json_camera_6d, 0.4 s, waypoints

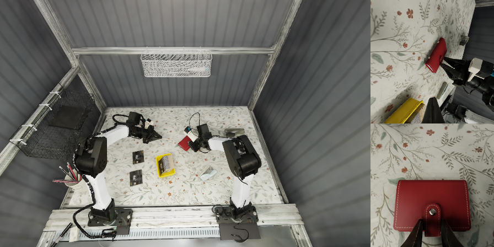R 37 129 996, -47 16 87, 67 -58 47, 21. L -154 82 939, 81 25 53, 56 -61 -56, 0. Camera 886, -1 -63 -78
{"right": {"position": [0.037, 0.129, 0.996], "rotation": [-0.578, -0.799, -0.164, 0.667, -0.579, 0.469], "gripper": 0.021}, "left": {"position": [-0.154, 0.082, 0.939], "rotation": [-0.188, -0.750, 0.634, 0.558, -0.613, -0.560], "gripper": 0.000}}

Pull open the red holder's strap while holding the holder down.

{"right": {"position": [0.041, 0.119, 1.000], "rotation": [-0.707, -0.655, -0.267, 0.429, -0.698, 0.574], "gripper": 0.010}, "left": {"position": [-0.154, 0.082, 0.939], "rotation": [-0.188, -0.750, 0.635, 0.558, -0.613, -0.559], "gripper": 0.000}}
